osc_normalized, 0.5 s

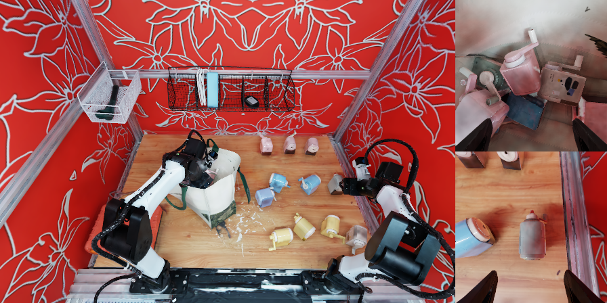R 337 -447 130, 63 1 -78, 1 -100 -1, 70. L 349 181 149, 37 -10 -92, -65 -74 -18, 84. Camera -135 67 880, 65 0 -76, 0 -100 0

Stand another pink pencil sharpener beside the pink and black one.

[0.000, 0.000, 0.000, 0.000, 0.000, 0.000, -0.54, 0.116, 0.039, -0.114, 0.006, -0.048, -0.056, -0.69]
